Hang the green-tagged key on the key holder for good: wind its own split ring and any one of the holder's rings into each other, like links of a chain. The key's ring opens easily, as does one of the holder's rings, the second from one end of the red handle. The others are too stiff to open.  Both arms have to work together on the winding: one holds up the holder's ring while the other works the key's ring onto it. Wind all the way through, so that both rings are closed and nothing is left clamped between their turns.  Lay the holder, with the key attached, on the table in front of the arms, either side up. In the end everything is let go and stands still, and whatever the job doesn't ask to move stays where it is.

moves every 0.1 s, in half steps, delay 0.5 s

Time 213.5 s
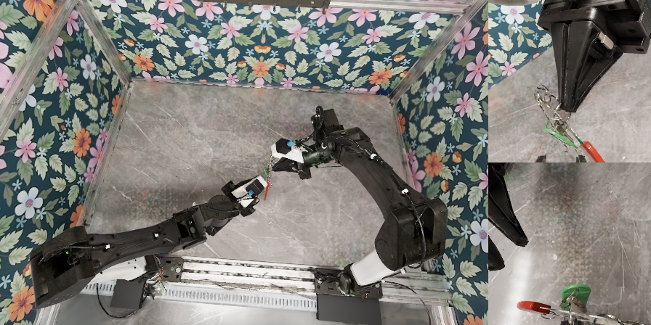C566 R524677321419559492496508600001 L515671311562526574568530433018

R496484505509500502500 L485506503503440505500
R496492505 L476510503502450507500
R497498503 L472514508504464508500
L468516513504476508500
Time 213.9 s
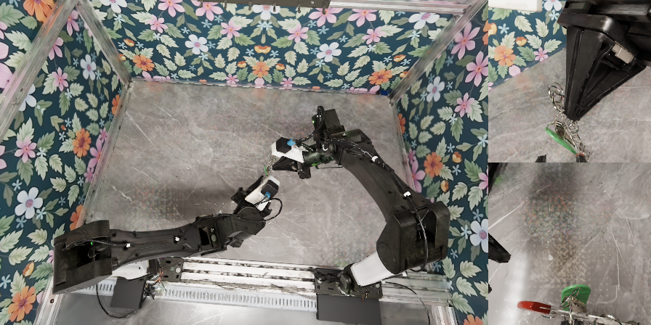C566 R524675322419559495498505600001 L518670311539527588583532454018

L472518518505484507500
L480514520505490504500
L486510517505492504500
L486510514503492503500
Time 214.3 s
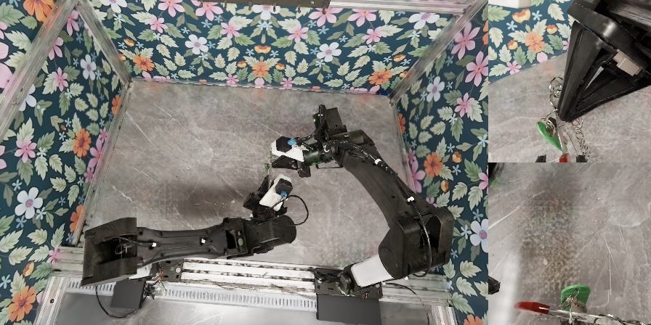C566 R524673323419558497498502600001 L521669311518527595591532473018

L488512508503494505500
L486512507503494505500
L486512507503494505500
L486512507503494505500
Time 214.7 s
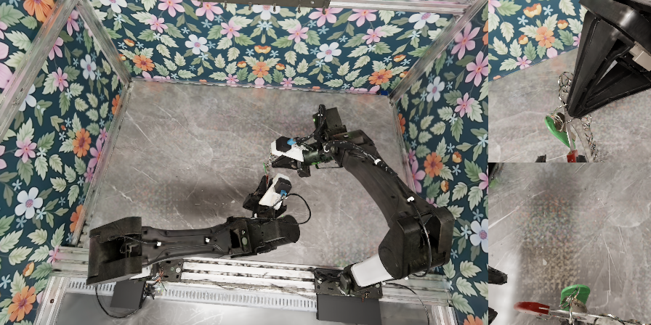C566 R524673323419558498498502600001 L519670312515527595592533477018

L488512505502494504500
L489510504
L493506502
L494504500
L497502500
hold
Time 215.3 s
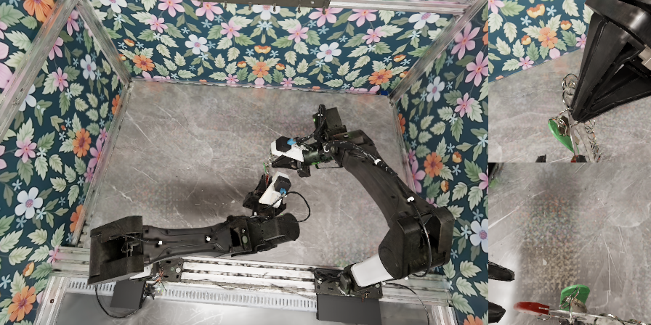C566 R524673323419558498498502600001 L519670313513526596592534478018

hold
hold
hold
hold
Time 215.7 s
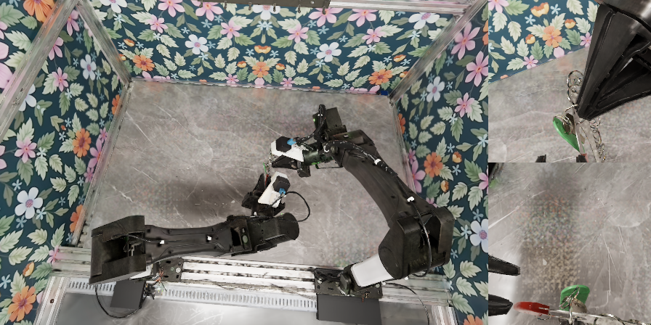C566 R524673323419558498498502600001 L518671313512525596591535480018

hold
hold
hold
hold
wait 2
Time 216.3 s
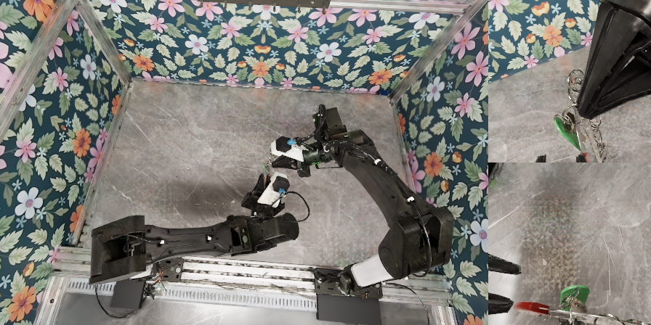C566 R524673323419558498498502600001 L517671313511526596591535480018

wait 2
R500500500500500503500 L503500500505502510500
R500500500499502507500 L503500500510502519500
R500500500498502514500 L503500500514502527500
R500500497498502521500 L501500498515502531500
R498500493498504530500 L501498496517502533500
R497494495499506538500 L504494495518502531500
R494486498501506543500 L504494495518502531500
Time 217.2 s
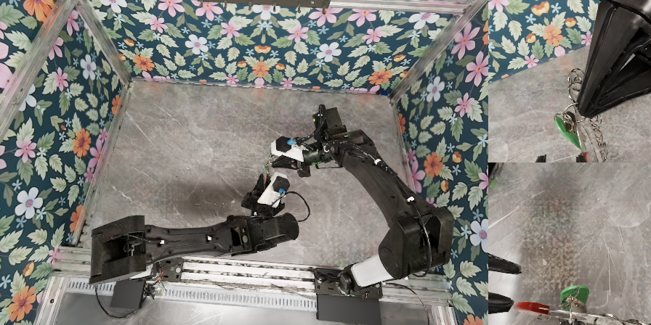C566 R524673323419558498498501600001 L518671314511525596590538480018

R493480502504506545500 L505492494518502531500
R492478506505504546500 L506492492518504531500
R493476505505504546500 L508490491518504531500
R493474505507502545500 L508490491518504531500
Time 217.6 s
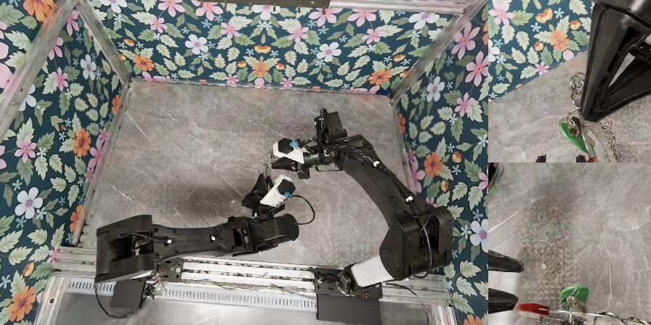C566 R524676322414551499501502600001 L517672314508520598583553482018

R495470503508502541500 L508486491519504530500
R496466505511500533500 L508486491514504520500
R496466505511500527500 L508484491509504508500
R499472504510498519500 L508480491506502500500
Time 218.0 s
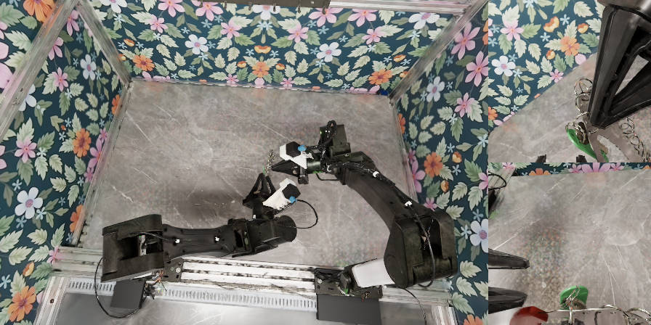C566 R523677322406535503505504600001 L517673315506514599572568486018

R502482501505498512500 L508486491
R503492500502498507500 L508490491
R504500498 L508492491
R504504498 L506494492
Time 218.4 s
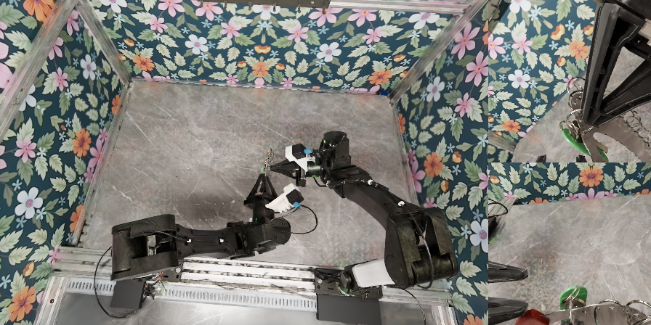C566 R522675322402520506507504600001 L517673315505508600561579491018

R504508498 L504496495
R501508498
R500508500
R500506500
